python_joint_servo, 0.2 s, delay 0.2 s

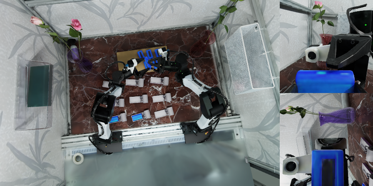R joints 17 111 63 38 -59 87, 418 -24 209, 23 97 -9, -11 -7 -99, 55. L joints -21 122 59 76 49 -16, 424 4 207, 32 -93 15, -94 -31 11, 68. Camera 108 72 1103, 16 -2 -99, -11 -99 0
right.servo_j([0.305, 1.938, 1.106, 0.665, -1.030, 1.514])
right.gripper.move(0.055)
left.servo_j([-0.365, 2.122, 1.027, 1.331, 0.849, -0.285])
left.gripper.move(0.068)

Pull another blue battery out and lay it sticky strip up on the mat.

right.servo_j([0.311, 1.946, 1.114, 0.677, -1.014, 1.529])
right.gripper.move(0.054)
left.gripper.move(0.055)
